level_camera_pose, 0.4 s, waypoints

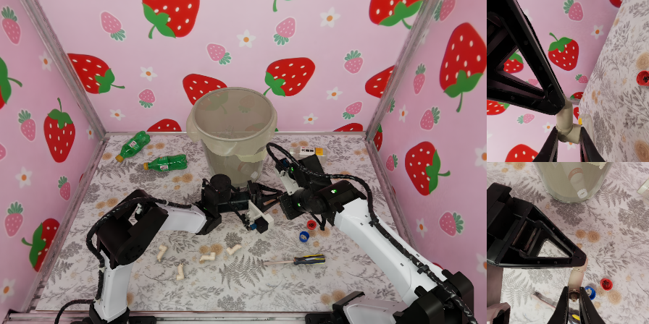R 115 685 430, -27 83 49, 88 0 48, 13. L 92 711 465, 98 5 18, -2 98 -20, 22. Camera 875, -1 76 64, 100 1 0
R529671357473583549588500548013 L523678366598505518498598480022

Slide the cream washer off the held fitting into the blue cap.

R530669356473583549592506540010 L523678366598505518498598480012
